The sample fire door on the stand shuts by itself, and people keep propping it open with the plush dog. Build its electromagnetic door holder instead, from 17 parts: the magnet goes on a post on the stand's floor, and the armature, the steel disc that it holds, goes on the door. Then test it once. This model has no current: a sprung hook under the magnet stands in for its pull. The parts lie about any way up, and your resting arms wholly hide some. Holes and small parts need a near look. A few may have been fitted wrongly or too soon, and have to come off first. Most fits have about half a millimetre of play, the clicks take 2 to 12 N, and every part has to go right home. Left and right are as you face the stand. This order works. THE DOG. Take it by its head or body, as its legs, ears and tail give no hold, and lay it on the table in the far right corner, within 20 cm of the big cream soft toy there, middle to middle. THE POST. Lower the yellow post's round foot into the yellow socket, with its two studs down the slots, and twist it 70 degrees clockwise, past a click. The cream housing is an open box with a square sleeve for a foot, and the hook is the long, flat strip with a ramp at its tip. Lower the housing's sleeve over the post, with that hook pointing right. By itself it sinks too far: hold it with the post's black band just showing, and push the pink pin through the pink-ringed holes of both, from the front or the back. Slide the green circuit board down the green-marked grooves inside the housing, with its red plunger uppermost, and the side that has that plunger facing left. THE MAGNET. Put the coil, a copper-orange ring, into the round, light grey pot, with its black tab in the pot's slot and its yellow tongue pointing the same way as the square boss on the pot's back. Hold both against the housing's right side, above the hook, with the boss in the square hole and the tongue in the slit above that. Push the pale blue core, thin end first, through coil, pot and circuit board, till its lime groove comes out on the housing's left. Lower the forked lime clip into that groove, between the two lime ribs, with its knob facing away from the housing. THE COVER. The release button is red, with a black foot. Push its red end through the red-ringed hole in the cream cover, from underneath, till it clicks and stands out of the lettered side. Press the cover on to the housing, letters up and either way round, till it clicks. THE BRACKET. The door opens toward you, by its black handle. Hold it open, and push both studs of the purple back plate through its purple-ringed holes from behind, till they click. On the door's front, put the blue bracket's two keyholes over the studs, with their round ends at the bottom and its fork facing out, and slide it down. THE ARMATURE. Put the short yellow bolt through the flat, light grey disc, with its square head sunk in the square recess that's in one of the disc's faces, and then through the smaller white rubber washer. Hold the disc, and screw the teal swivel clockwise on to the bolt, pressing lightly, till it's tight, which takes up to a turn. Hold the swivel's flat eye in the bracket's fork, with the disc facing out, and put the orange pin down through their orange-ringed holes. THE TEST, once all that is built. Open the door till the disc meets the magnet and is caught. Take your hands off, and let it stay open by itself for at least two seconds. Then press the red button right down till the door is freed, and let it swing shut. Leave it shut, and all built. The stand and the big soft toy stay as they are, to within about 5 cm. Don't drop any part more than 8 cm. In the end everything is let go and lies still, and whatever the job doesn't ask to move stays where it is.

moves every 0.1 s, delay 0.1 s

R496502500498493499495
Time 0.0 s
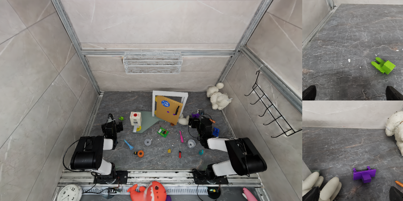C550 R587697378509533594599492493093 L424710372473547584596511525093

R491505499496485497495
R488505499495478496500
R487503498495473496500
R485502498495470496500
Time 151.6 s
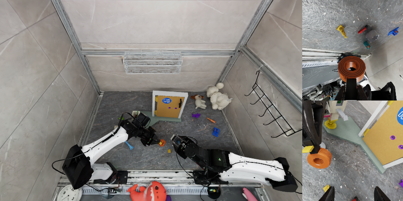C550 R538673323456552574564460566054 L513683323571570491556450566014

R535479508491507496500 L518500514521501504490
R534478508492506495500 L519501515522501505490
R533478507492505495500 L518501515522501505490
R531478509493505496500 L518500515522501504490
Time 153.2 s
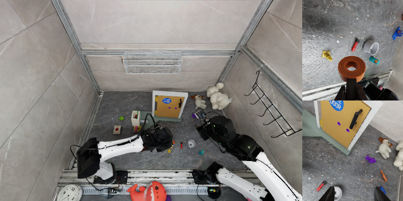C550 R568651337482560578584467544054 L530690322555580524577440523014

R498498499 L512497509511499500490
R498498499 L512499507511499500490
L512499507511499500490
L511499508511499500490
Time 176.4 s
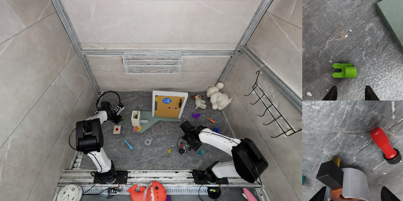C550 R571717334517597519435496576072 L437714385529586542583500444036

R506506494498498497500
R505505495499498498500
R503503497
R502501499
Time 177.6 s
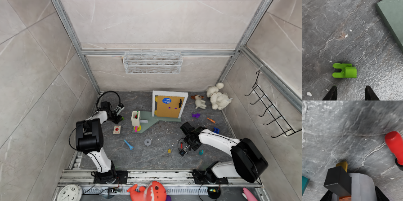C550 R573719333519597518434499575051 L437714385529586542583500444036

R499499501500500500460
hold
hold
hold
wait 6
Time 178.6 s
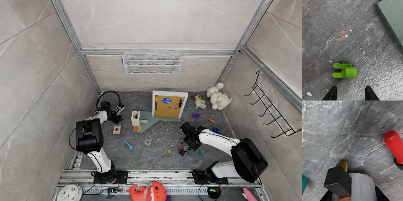C550 R573719333519597518434499575051 L437714385529586542583500444036

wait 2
R501490497499501500490
R502479495498501500490
R493471491497504503490
R484467488496506507490
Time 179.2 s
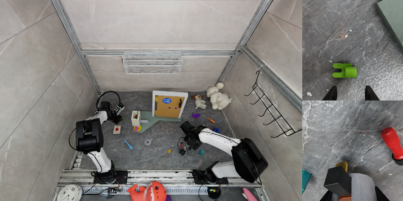C550 R573716333519597517434500575051 L437714385529586542583500444036

R472472485493509511490
R463478482489510513490
R465484483489509513490
R463487485487510514490
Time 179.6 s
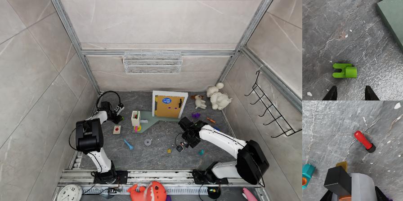C550 R564706333512598514440496580051 L437714385529586542583500444036

R461487486487510515490
R462487488488508515490
R459485490489508517490
R457484491488509517490
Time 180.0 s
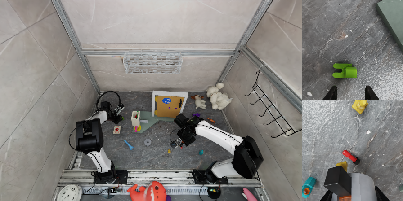C550 R554701332500600505448496585051 L437714385529586542583500444036

R462486492489508515490
R459484493488508517490
R457483493487509519490
R463485493489507516490
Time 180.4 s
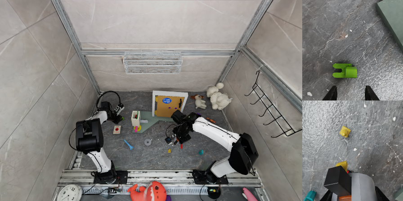C550 R544697332488599498456496590051 L437714385529586542583500444036

R460484498490508519490
R458483502490508520490
R461484504492507519490
R457481508491509522490
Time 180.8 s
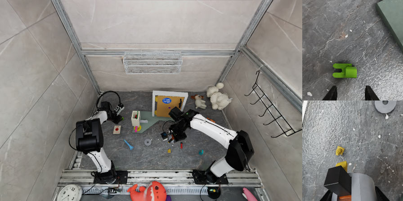C550 R535693333475596492464498593051 L437714385529586542583500444036

R456479509489510524490
R452476511488511526490
R450474513488511527490
R451473514487511528490
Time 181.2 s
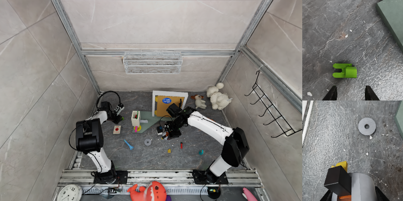C550 R524689337459590488474501597052 L437714385529586542583500444036

R452472516487510529490
R453471518488510530490
R455471520488510530490
R458473520488510530490
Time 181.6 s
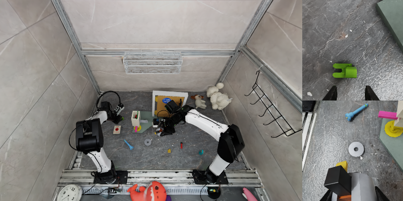C550 R513686342441579486487508599052 L437714385529586542583500444036

R461476520487510529490
R463476522487509529490
R466477522487508529490
R468477525488508530490
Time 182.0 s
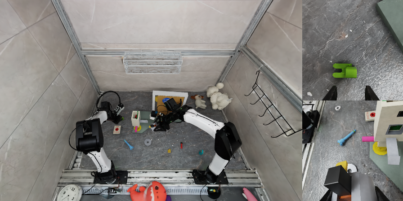C550 R504682349424564488498517599052 L437714385529586542583500444036

R471475526489508530490
R474473527490507530490
R476471528492507530490
R479477526493506528490
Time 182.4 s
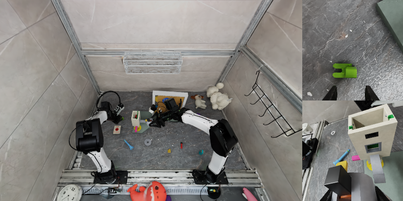C550 R497681357411546493508530595052 L437714385529586542583500444036

R482482524495505526490
R483488516498501520490
R484491508502499514490
R486491501505497511490
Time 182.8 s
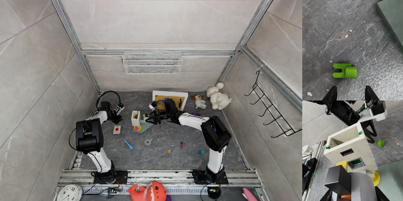C550 R492683365405531499512541590052 L437714385529586542583500444036

R487490498506496509490
R490490497507496508490
R490492495506495506490
R490492495507495506490
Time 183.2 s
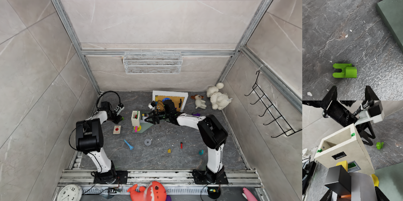C550 R490685367404528500512542590052 L437714385529586542583500444036

R491493495507495506490
R490494495507495506490
R490495495506495506490
R491493495506495506490
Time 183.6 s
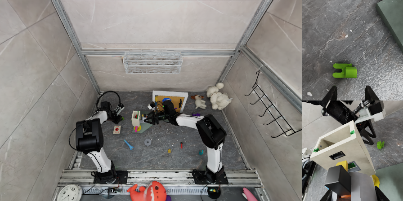C550 R489687367404528499511542590052 L437714385529586542583500444036

R492491495506496506490
R493488495506496506490
R494488495506496506490
R494489495506496505490
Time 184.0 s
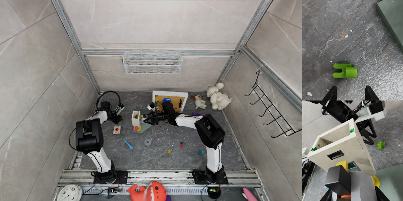C550 R488688367404528499511542590052 L437714385529586542583500444036

R495489495505496505490
R495490495505496505490
R497492496504497504490
R498495497502498503490
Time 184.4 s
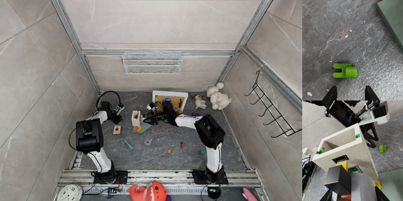C550 R487686366403525498508539592052 L437714385529586542583500444036

R500498498
hold
hold
R501502500
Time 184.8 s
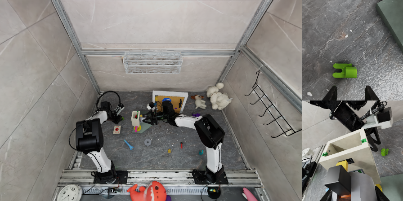C550 R486684366403523496505537593052 L437714385529586542583500444036

R501503500
R501502500
R501502500
hold
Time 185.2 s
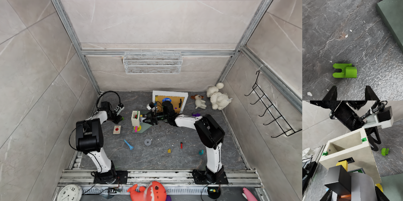C550 R487685365403523496505538592052 L437714385529586542583500444036

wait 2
R499501501
R498502502
R496504502500500501490
R495505502
R494503502
R494502501500500502490
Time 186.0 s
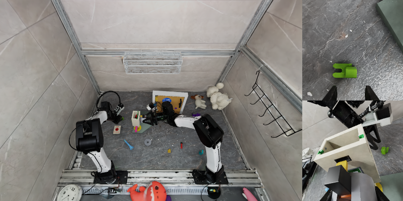C550 R486687366403523496505539592052 L437714385529586542583500444036

R495500501
R496500501
R497499501
R497498500
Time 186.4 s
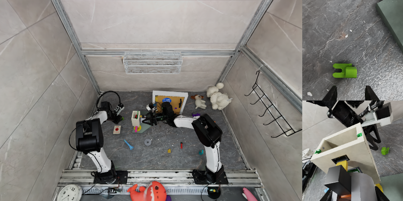C550 R485687366402521496505539592052 L437714385529586542583500444036

R497499500
R498499500
R498499500
R498499500
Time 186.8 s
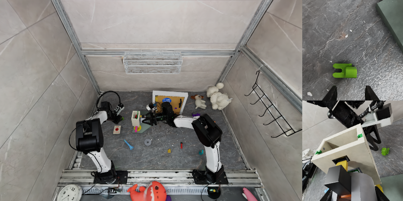C550 R485687366402521496505539592052 L437714385529586542583500444036

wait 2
R499499502
R500499502
R500499502
R500498502
R500499502
hold
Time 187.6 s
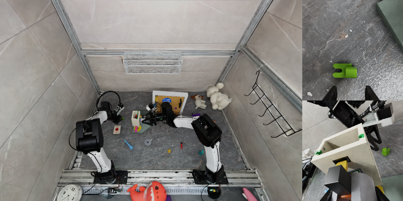C550 R485687366402521496504539592052 L437714385529586542583500444036

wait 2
R499499501
R498499501501499500490
R497499501
R497500500
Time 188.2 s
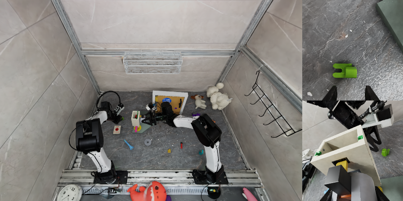C550 R484687366402521496504538592052 L437714385529586542583500444036

R497500499
R497500498
R495500498
R494501499
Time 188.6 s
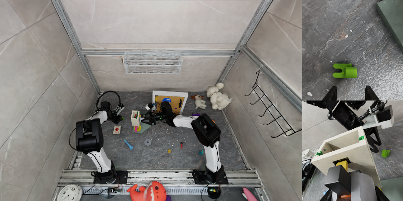C550 R484687366402521496504538592052 L437714385529586542583500444036

R493501499
R493501499
R493500499
R493500500
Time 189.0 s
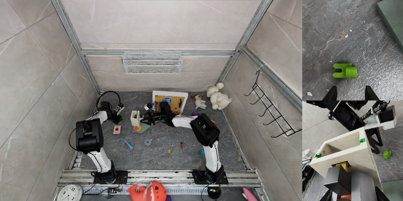C550 R482687366402520495503538592052 L437714385529586542583500444036

R494500500
R500500500
hold
R501500499
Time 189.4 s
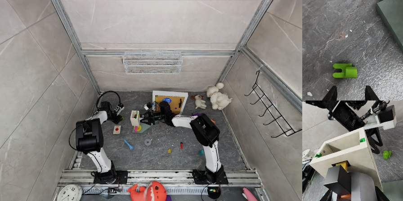C550 R482687366402521495503539592052 L437714385529586542583500444036

hold
R501500500500500500536
R500500500500500500536
R500500499500500500531
hold
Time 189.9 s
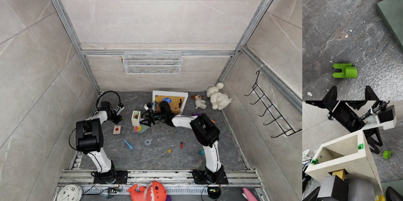C550 R482687366402521495503539592085 L437714385529586542583500444036

hold
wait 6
R512499499501499500500
R523498498501497500500
R532496498502499500500
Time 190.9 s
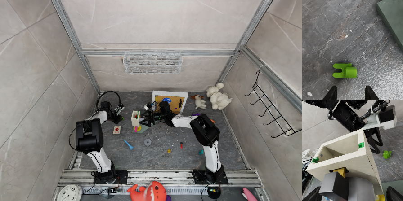C550 R482687366402521494503539592086 L437714385529586542583500444036

R537488499503501500500
R533475490506509499460
R525467479508515499460
R518471468509519498476
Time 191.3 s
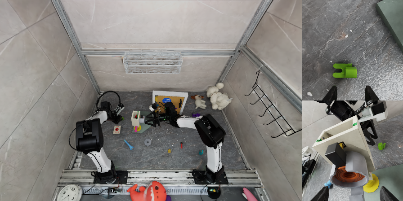C550 R492688365403524500509538592058 L437714385529586542583500444036

R511475465510520497500
R508483470509519497500
R507491473508522497500
R507496474508524497500
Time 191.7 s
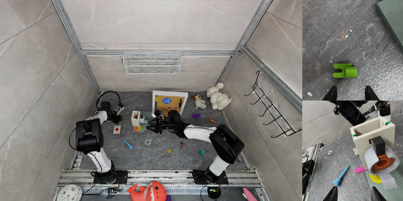C550 R495682350405528516524530593046 L437714385529586542583500444036

R506498478507522498500
R503500481508523499500
R501503484509526500500
R501504487508524501500
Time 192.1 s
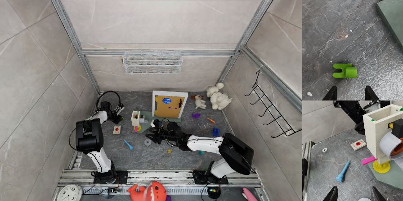C550 R494685337411532532540522589046 L437714385529586542583500444036

R499507488507523501500
R497508495508524502500
R494515494507524502500
R489524490505520501500
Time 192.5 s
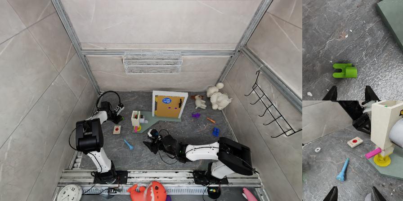C550 R490690328418532548554514583046 L437714385529586542583500444036

R488524491505519501500
R485519493505518503500
R487504499504515505500
R484502500504512506500
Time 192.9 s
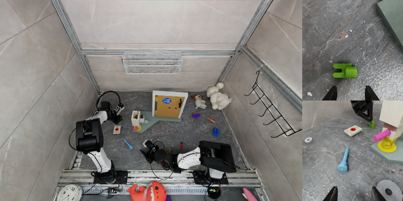C550 R486703320426535558563506577046 L437714385529586542583500444036

R483507500503511505500
R481518496503509502500
R484519493502507500500
R487514501502506501500
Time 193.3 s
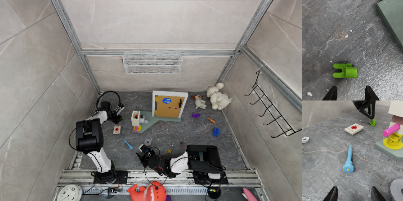C550 R480709317430533563568503573046 L437714385529586542583500444036

R488508509502506502500
R488507511501505501500
R490508511501504500500
R492506510501504500500
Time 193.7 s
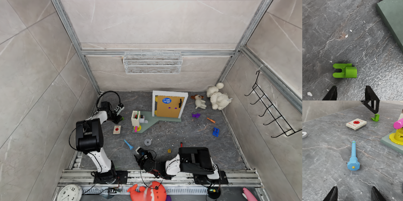C550 R476714317432533565569502572046 L437714385529586542583500444036

R495505509501503500500
R496505509501503499500
R496504510
R494504512
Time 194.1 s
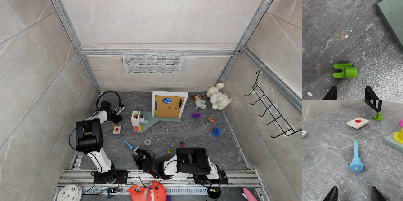C550 R473715317432533565569502572046 L437714385529586542583500444036

R495506513
R497506512
R498504510
R499502508
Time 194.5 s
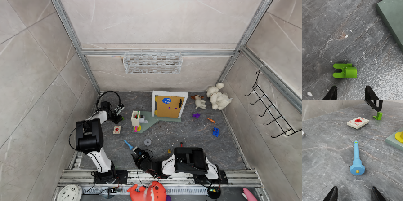C550 R472717318433533566570501571046 L437714385529586542583500444036

R500501508
R500501508
R500501508
R500501507
R500500504
